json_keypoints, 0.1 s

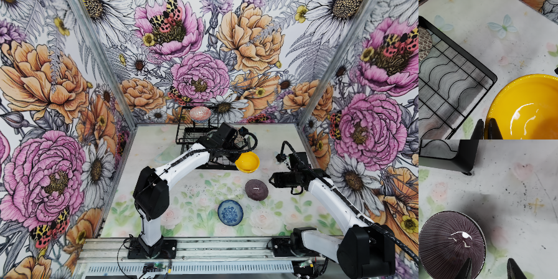R 259 -246 119, 38 28 -88, 15 -96 -24, 33. L 351 -75 224, 34 -62 -70, -81 -57 11, 4. Camera -129 70 892, 64 -1 -77, -1 -100 0
{"right": {"points": [213.2, -279.5, 224.3, 255.3, -220.8, 124.9, 263.1, -271.2, 112.3]}, "left": {"points": [309.9, -0.2, 308.9, 341.2, -81.7, 225.6, 361.1, -67.7, 223.0]}}

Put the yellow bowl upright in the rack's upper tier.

{"right": {"points": [210.9, -275.9, 216.4, 251.5, -212.1, 119.4, 259.7, -262.9, 104.3]}, "left": {"points": [330.0, 47.2, 376.3, 378.8, -33.3, 301.3, 393.8, -20.2, 299.7]}}
